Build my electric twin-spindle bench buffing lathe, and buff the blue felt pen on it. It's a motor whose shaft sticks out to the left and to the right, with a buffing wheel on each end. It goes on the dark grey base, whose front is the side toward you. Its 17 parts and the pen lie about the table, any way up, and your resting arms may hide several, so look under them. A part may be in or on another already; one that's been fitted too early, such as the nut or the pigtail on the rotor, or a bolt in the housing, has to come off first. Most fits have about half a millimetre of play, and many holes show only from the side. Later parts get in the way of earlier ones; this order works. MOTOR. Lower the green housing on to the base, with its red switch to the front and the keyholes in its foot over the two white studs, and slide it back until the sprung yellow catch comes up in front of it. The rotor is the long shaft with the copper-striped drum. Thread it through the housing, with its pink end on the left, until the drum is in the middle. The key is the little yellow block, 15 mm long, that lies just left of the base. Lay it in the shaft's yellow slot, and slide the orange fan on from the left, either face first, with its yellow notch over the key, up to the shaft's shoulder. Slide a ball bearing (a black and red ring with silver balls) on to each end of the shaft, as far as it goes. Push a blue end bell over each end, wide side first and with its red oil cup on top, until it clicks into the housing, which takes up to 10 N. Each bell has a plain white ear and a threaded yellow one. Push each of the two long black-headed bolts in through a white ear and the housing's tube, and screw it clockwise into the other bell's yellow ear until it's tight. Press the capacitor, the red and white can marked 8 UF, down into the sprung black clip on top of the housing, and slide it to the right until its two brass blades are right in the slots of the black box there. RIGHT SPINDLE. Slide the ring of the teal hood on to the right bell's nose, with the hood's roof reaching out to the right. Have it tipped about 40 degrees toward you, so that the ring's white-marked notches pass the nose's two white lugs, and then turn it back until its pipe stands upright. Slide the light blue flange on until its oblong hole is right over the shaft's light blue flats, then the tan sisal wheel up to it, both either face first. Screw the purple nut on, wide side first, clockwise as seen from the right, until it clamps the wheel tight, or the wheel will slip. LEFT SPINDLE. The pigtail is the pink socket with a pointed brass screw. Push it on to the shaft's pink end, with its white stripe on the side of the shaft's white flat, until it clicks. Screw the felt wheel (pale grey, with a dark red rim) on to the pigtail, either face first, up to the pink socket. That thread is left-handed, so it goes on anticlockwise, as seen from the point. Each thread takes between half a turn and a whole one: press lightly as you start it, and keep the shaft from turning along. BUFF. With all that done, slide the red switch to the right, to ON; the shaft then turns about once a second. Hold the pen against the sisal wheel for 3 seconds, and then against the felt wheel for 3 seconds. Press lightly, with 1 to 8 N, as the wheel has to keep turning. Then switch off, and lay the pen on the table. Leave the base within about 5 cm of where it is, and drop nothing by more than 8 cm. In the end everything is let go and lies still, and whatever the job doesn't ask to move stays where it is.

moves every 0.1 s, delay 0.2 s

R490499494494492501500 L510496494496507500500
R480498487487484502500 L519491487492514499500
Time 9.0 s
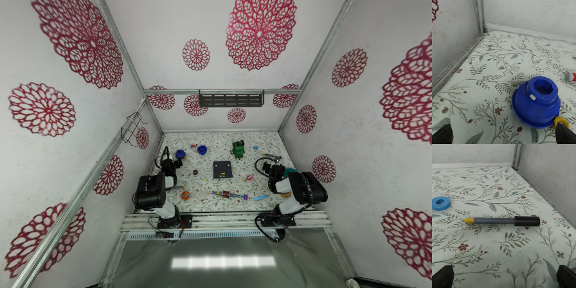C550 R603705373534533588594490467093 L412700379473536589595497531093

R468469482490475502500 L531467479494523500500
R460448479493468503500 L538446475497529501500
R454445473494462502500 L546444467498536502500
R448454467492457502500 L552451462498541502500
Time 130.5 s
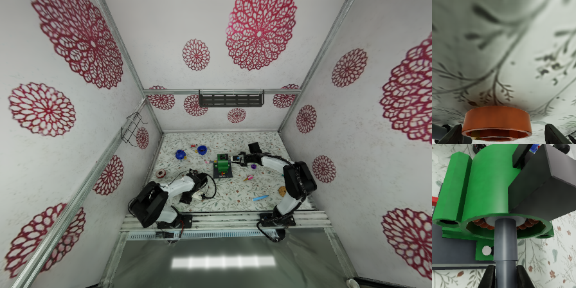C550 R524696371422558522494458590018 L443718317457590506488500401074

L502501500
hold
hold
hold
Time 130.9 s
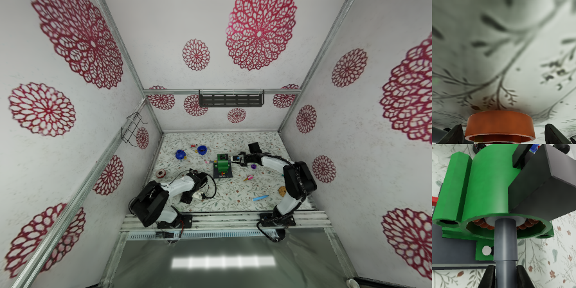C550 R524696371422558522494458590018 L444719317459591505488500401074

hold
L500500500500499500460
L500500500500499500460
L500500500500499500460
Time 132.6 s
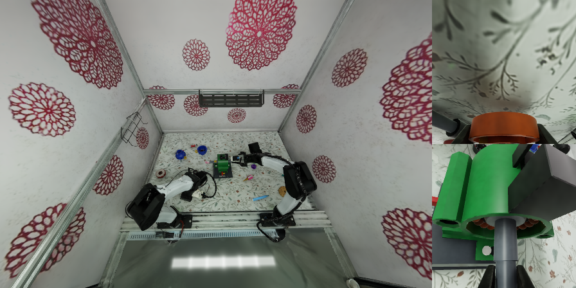C550 R524696371422558522494458590018 L445714319465593510482504402055

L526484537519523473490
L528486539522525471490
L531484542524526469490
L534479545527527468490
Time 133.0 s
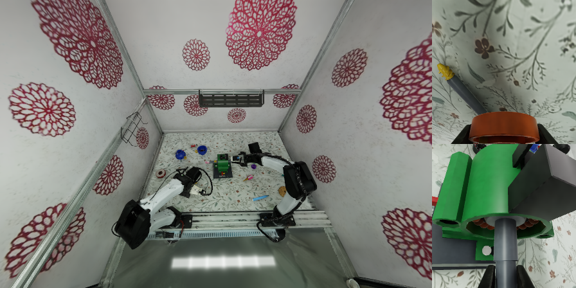C550 R524696371422558522494458590018 L449710326489596527471523407055

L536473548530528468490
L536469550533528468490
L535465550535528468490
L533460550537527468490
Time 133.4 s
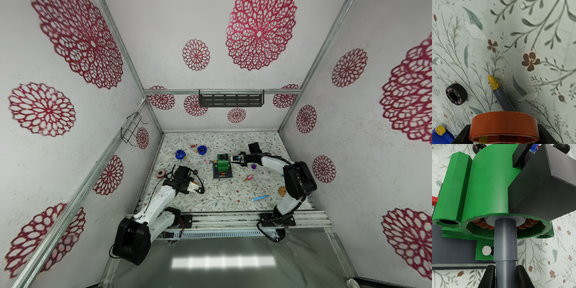C550 R524696371422558522494458590018 L453709336522587543466549419055

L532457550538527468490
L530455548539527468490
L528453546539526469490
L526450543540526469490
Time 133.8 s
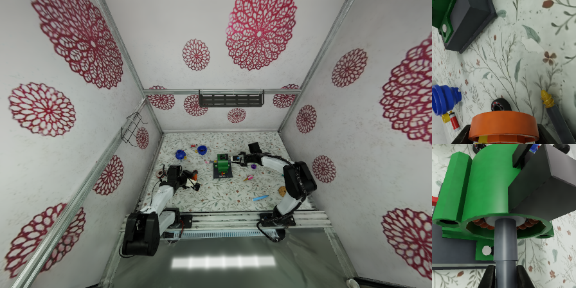C550 R524696371422558522494458590018 L458707348553565554474574437055

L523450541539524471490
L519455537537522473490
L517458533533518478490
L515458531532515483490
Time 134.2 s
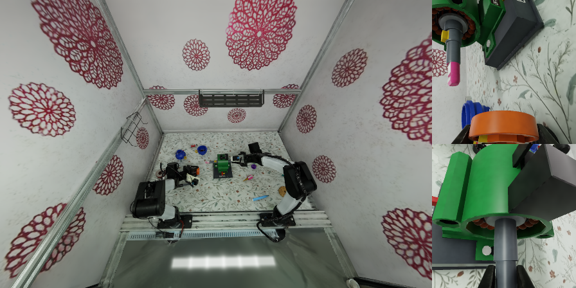C550 R524696371422558522494458590018 L464706359577535554490589456055

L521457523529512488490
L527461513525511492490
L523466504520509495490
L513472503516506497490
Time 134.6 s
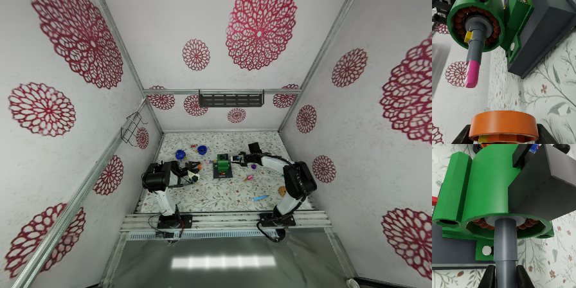C550 R524696371422558522494458590018 L469703367585515550500596471055

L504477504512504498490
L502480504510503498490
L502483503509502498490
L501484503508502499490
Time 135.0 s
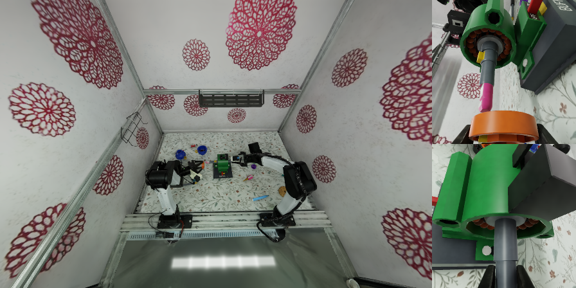C550 R524696371422558522494458590018 L472700367587511548500597478055

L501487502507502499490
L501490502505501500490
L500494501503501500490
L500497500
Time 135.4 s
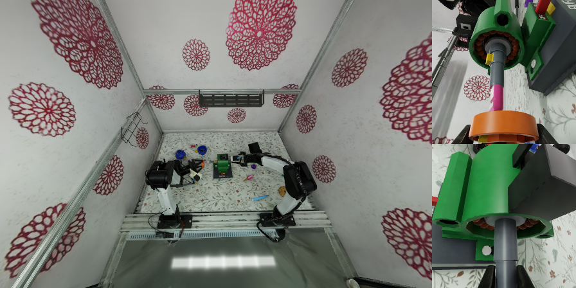C550 R524696371422558522494458590018 L472697368588507547501599483055

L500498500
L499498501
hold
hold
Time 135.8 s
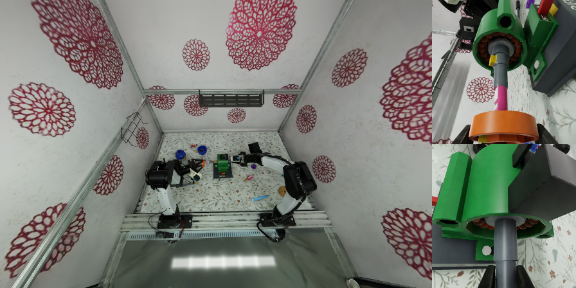C550 R524696371422558522494458590018 L472696368589506546501599484055

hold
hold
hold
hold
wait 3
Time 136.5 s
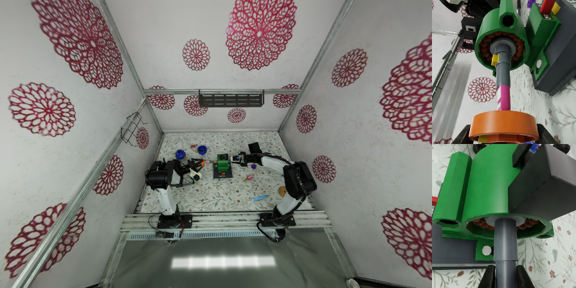C550 R524696371422558522494458590018 L472696368589506546501599484055

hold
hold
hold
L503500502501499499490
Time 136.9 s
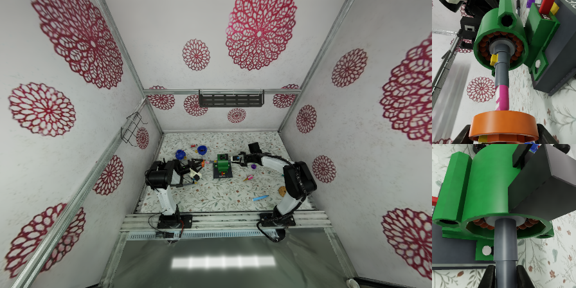C550 R524696371422558522494458590018 L472696368589507546501599484055

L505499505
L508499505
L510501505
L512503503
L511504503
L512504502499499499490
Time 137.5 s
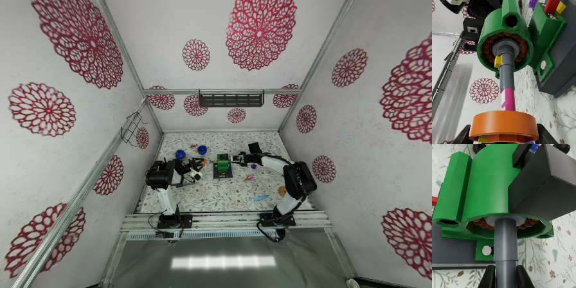C550 R525696371422558522494458590018 L474695369589506546501599486055

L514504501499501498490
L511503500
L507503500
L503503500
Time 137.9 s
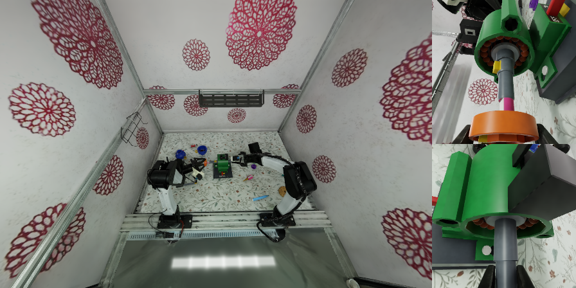C550 R525696371422558522494458590018 L477695369589506546501599485055

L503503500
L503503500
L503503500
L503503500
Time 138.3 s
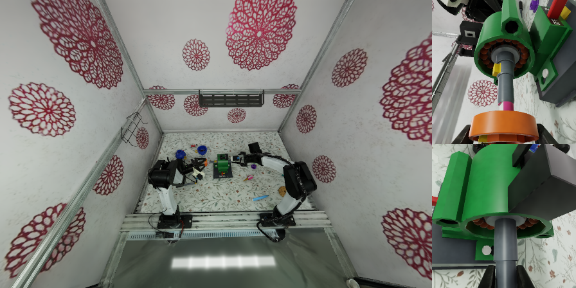C550 R525696371422558522494458590018 L478695369589505546502599485055

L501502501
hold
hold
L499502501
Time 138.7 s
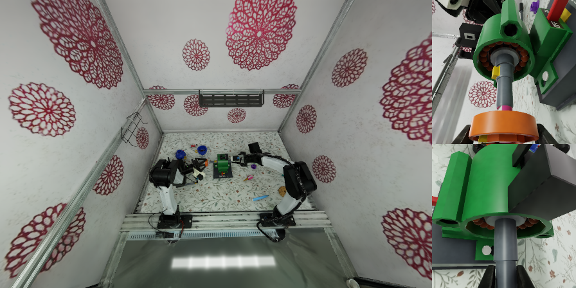C550 R525696371422558522494458590018 L478695369589504545502599486055

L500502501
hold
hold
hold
